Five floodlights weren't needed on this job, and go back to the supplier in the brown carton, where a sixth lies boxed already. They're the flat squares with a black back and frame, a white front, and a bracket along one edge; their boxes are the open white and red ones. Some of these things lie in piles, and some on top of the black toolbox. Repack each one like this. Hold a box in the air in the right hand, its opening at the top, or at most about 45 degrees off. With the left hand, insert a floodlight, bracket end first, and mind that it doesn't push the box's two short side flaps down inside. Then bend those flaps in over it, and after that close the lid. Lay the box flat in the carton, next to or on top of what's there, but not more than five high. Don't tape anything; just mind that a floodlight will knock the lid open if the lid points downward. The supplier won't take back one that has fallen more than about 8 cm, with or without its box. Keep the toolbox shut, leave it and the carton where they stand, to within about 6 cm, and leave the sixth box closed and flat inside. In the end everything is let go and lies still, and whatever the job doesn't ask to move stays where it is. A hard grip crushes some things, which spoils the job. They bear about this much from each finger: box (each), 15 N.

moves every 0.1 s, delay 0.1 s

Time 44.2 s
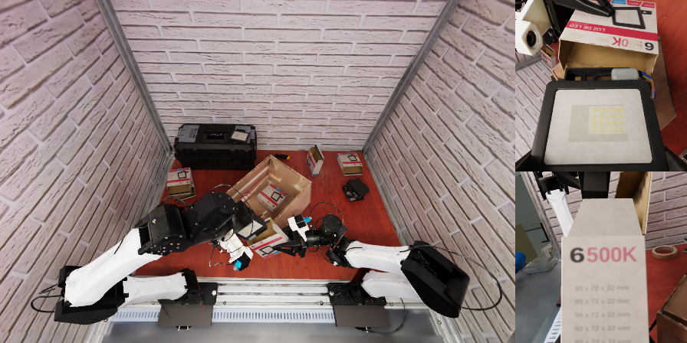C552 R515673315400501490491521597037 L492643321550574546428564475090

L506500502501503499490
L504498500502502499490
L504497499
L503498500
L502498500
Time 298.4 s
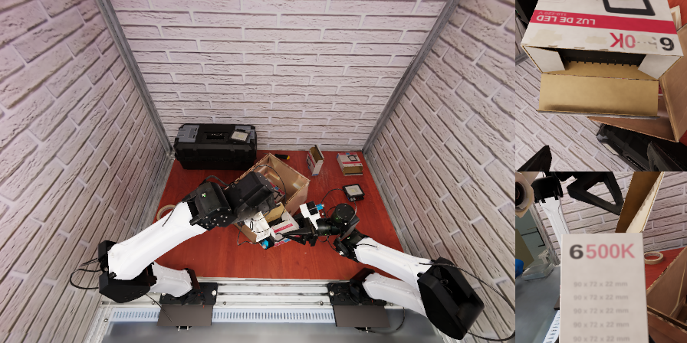C552 R523664322400500494494521598037 L504643336538579548419553477077

L511513521491514499500
L516513513494512498500
L520512507497510497500
L521513501498509497500
L520518500498506498500
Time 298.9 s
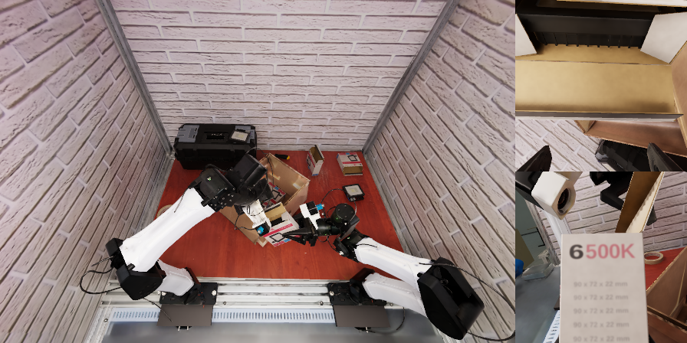C552 R523664322400500494494521598037 L506649343541582539417552479077

L516510491498505498500
L512500482499504498500
L508493476499503498500
L503491475
L500492475
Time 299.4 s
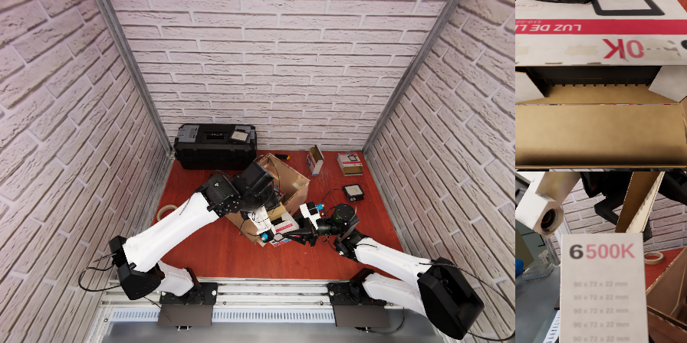C552 R523664322400500493493521597037 L510650338544582537417553484077

L500495473
L501500474497499501500
L501502477497498501500
L499503484498498501500
L499506488498498502500
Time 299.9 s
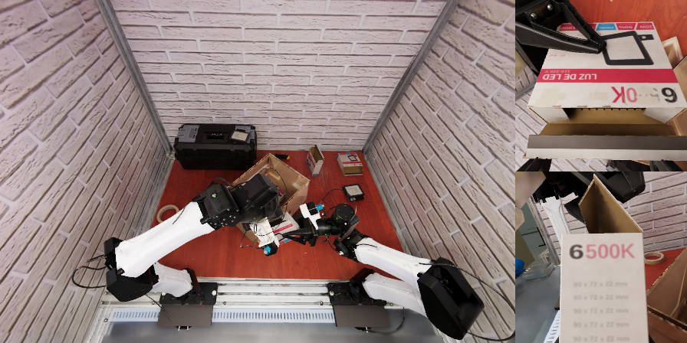C552 R523664322400500493493521597037 L512648329546581537417554485077

L500508492498498502500
L502509492
L501508493
L503507494
L504506495
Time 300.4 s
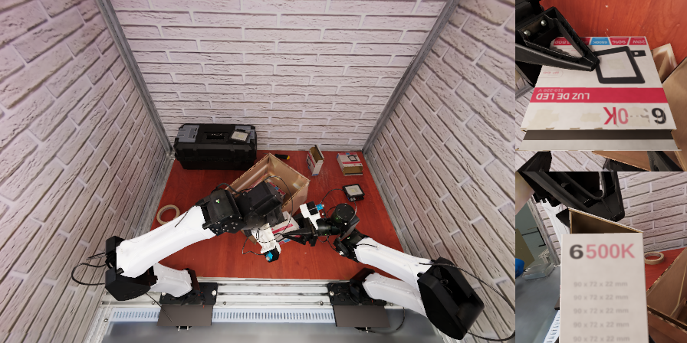C552 R523664322400500493493521597037 L513651327543582537416552483077

L506506495
L505504496
L504502497
L504502497
L504502497
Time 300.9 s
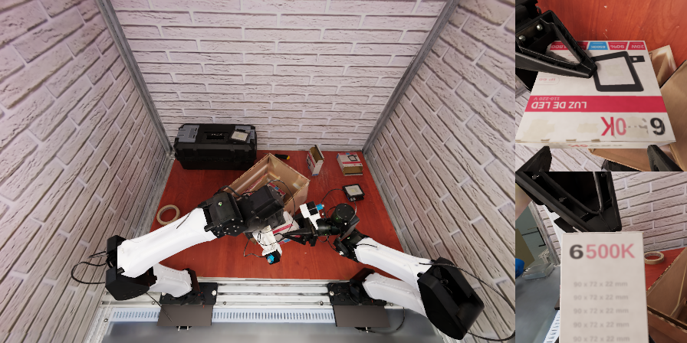C552 R523664322400500493493522597037 L513653326543582538416552482077

L504502497
L504502497
L504502497
L504502497
L504502497
L504502497
L500495498
L496490499
L488483511497496496516
L479476523496490494516
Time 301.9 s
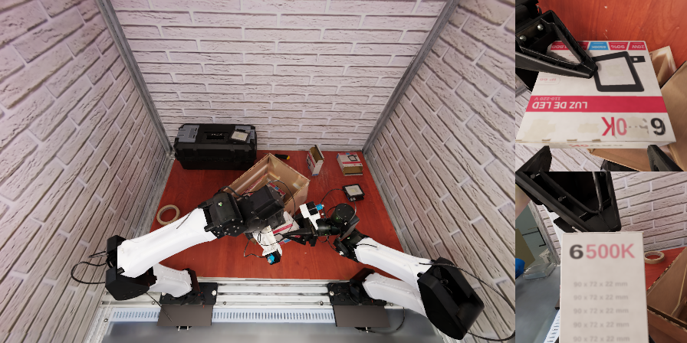C552 R523664322400500493493521597037 L514652326544582536417553482084

L474482542494480491509
L474491553493473489500
L478500558491469487500
L483503561492468484500
L486506563492467483500
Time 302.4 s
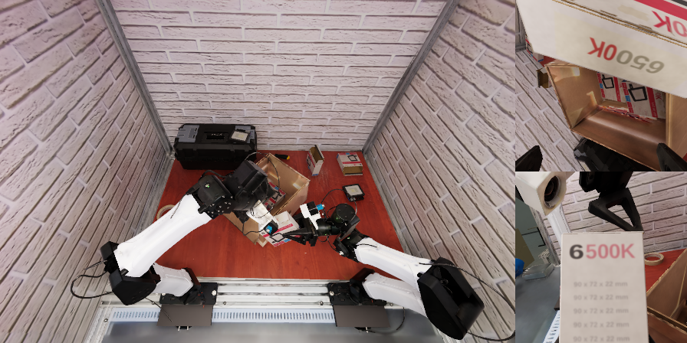C552 R523664322400499493493521598037 L505649346543579544438561451092

L486505564492466481500
R502492508499502501500 L486502566493466480500
R505483516498505502500 L485501566494466479500
R511463531497510503500 L485500567495465478500
R517445543495515505500 L484497568496465477500
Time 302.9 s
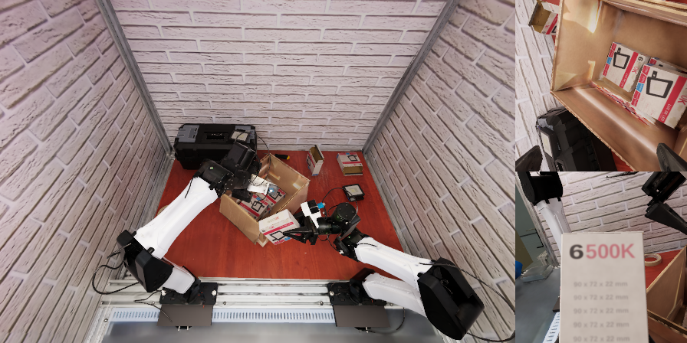C552 R524661326400498497497521598037 L499655370538576553480562425092

R515444551487521506500 L484494570497465476500
R510455554477524506500 L483490572499464475500
R502477556467525505500 L482489573500464475500
R499490560462527505500 L481489572500464475500
R495500562459528505500 L480490573501464475500
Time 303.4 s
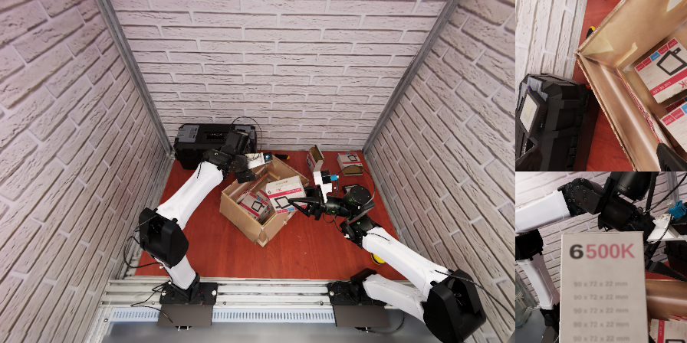C552 R528641345404492526521539590037 L494660395533571562530555422092

R492505561459528505500 L478491573501463475500
R490507558460528505500 L475491574502463475500
R491507557461528505500 L473492574502462475500
R492510555461529506500 L471492574503462474500
R492511554462529506500 L470493573503462474500
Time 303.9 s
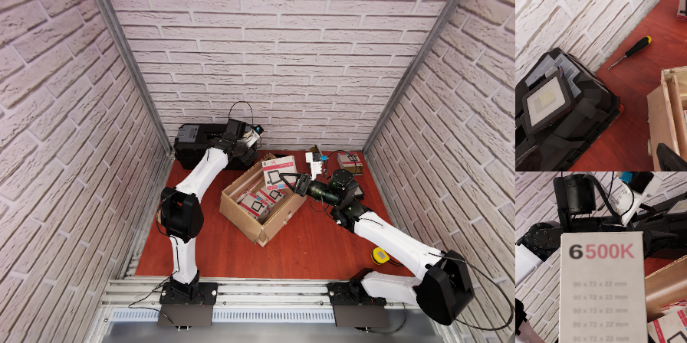C552 R522641366417507556541575551037 L490662422526564573574535443092

R494518547464531505500 L472493563504467478500
R496524541466533504500 L473493553503471482500
R500528533470536504500 L476493532503480489500
R503529529473539503500 L479493516502486495500
R506527524478542502500 L480496505500491499500
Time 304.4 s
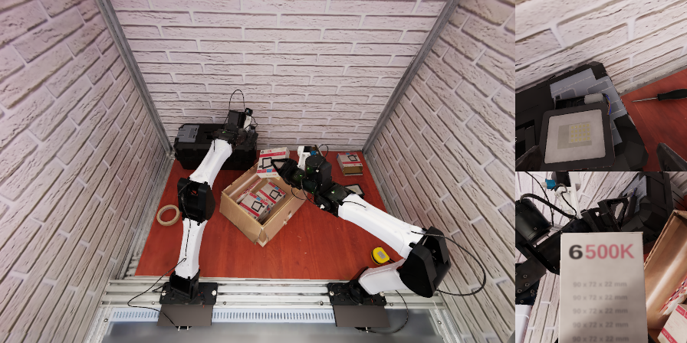C552 R517647380442531575547588501037 L487662440519557580593517467092

R509524521482544501500 L482495504501493501500
R511532517486541498500 L482495504501494502500
R513542516488538495500 L482495504501494503500
R513555515489527491500 L484495504501495503500
R511562514490518489500 L488495502501497502500
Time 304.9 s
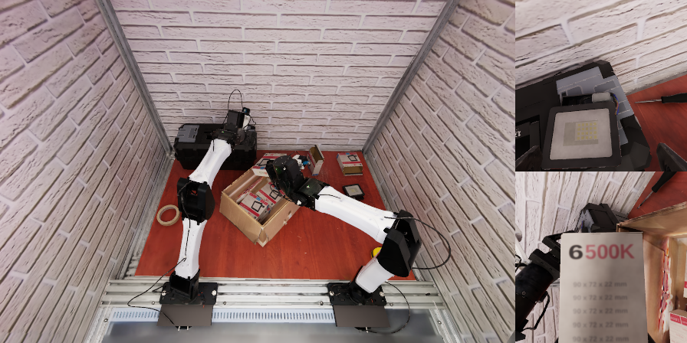C552 R515660387478547585542583465037 L484662441515557581594516471092

R508553511492510490500 L495497501
R505542509495506492500
R505525505497504494500 L502501499
R505514503499504496500 L502501499
R506509503500504497500 L502501500
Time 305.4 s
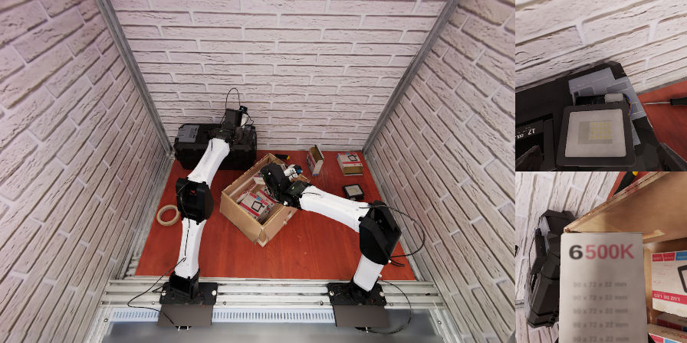C552 R515674388487555582547577456037 L482661441513556582595517473092

R506508503500504497500 L502501500
R505508502500503497500 L502501499
R505508502500503497500
R504507502500502497500
R503506501
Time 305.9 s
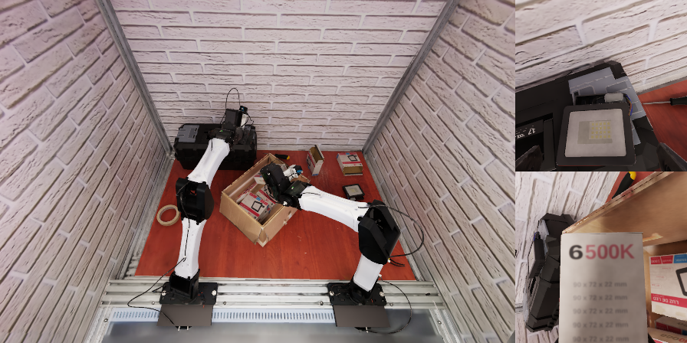C552 R516675389489555583547576455037 L482661441513556582595517473092

R502504501
R501502500
hold
hold
hold
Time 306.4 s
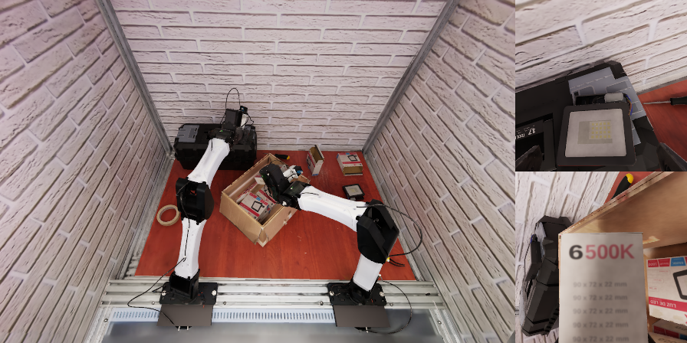C552 R516676389491555583547576455037 L482661441513557581595518473092

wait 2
L500498501
L500497501
L500497501
L500497501
L500497501
L500497501
L501497500
L501497500
L500498501
L500498501
hold
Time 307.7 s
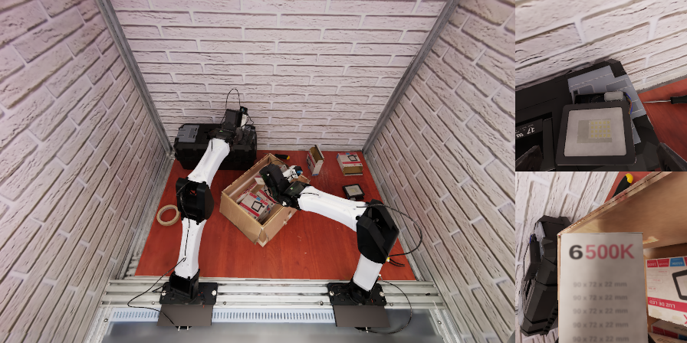C552 R516676389491555583547576455037 L482661441513557581595518473092

hold
hold
hold
R497514504496500497500
R494528508493500494500
R492538511491500492500
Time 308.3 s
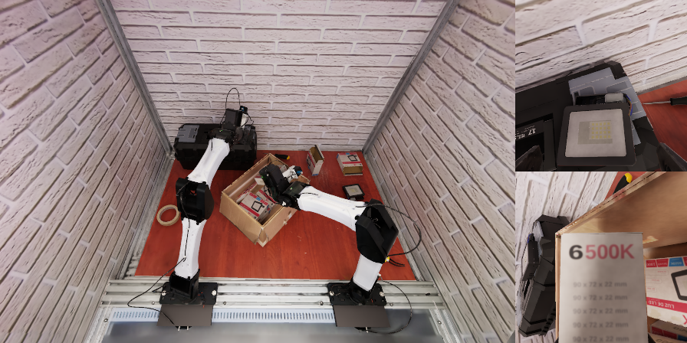C552 R516680390492557582549574453037 L482661441513556582595518473092

R493539511491500491500
R495529508493500494500
R496521506496500497500
R498513504
R498510504501499502500
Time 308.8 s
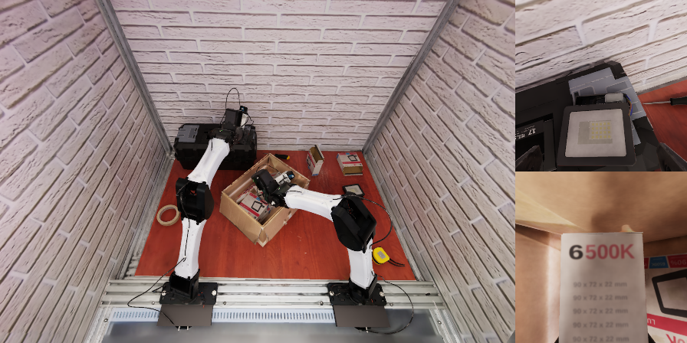C552 R514696393499565576556564447037 L482661441513556582595518473092

R498510504502499504500
R499514503502499504500
R498510502501499503500
R497504502
R497501501
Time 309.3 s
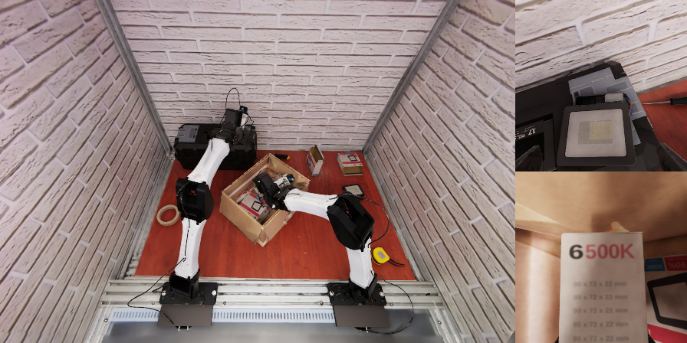C552 R514699394497562578554567449037 L482661441513556582595518473092

R498501500
R498504500495499496540
R498505500491500492540
R498507500487500487532
R501510497484500484511
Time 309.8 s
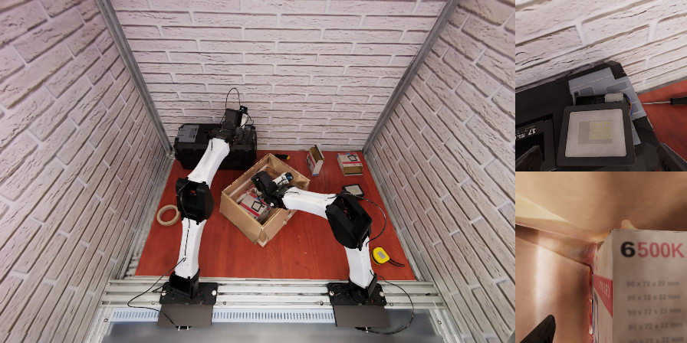C552 R512698396498564577555565448082 L482661441513556582595518473092

R505515493481500482505
R509519491480500480500
R515522485483500483500
R521523480487500487500
R523522477490500491500
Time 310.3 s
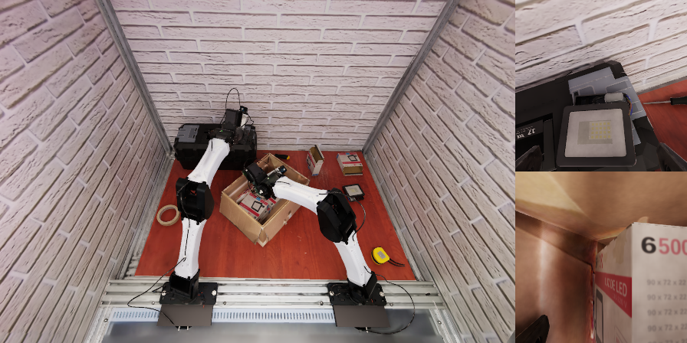C552 R511700397508573568563549440087 L482661441513557581595518473092

R522519479493500493500
R519506482496500497500
R514493486
R510489488
R509489489
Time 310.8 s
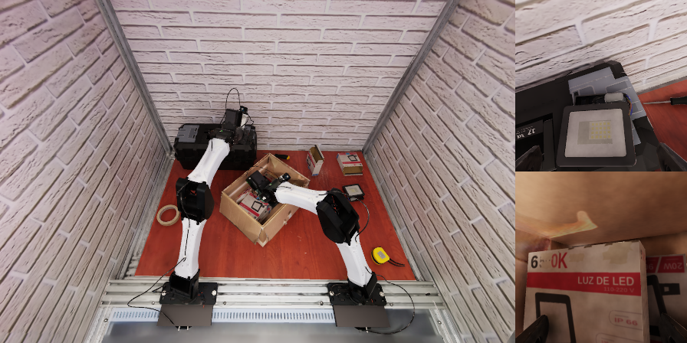C552 R517708391513576564566541438087 L482661441513557581595518473092

R509490489
R509490488
R509490488
R507489490
R505490492
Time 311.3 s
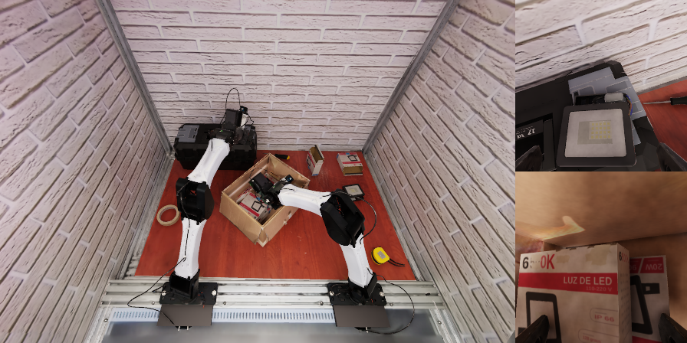C552 R520708389512576564566542438087 L482661441513557581595518473092

R504490493
R504491493
R504492493
R504491493
R504492494
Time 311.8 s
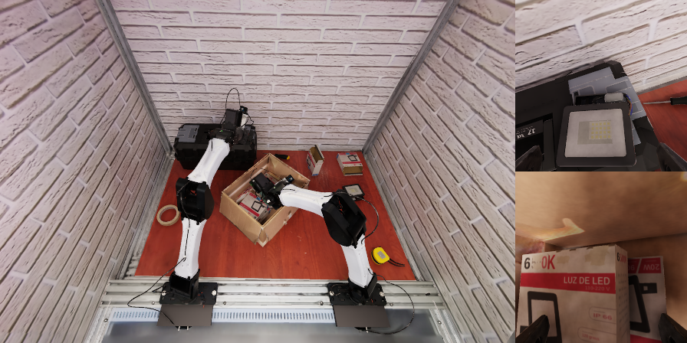C552 R520705388511575565566543438087 L482661441513557581595518473092

R503497494
R503502495497500499500
R502505496497500499500
R501504498
R500503499
